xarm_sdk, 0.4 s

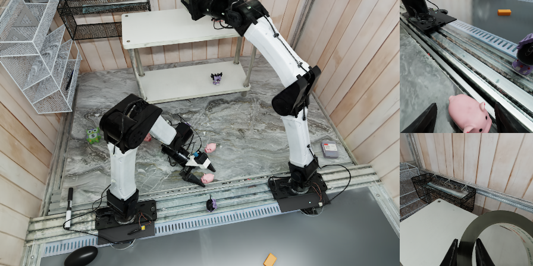R 498 13 455, 82 54 -18, 55 -83 3, 21. L 86 12 13, -62 -68 -40, -73 68 -4, 67. Camera -285 108 831, 57 -10 -81, -17 -99 0
right.set_servo_cartesian([498.4, 13.2, 454.9, 170.6, -79.5, 42.8])
right.set_gripper_position(195)
left.set_servo_cartesian([86.3, 12.2, 13.0, -174.9, -66.2, -137.8])
left.set_gripper_position(612)

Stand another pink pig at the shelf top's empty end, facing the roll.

right.set_servo_cartesian([512.3, 21.6, 408.7, 177.0, -72.0, 42.0])
right.set_gripper_position(44)
left.set_servo_cartesian([81.1, 12.3, 16.8, -179.3, -68.2, -134.2])
left.set_gripper_position(613)
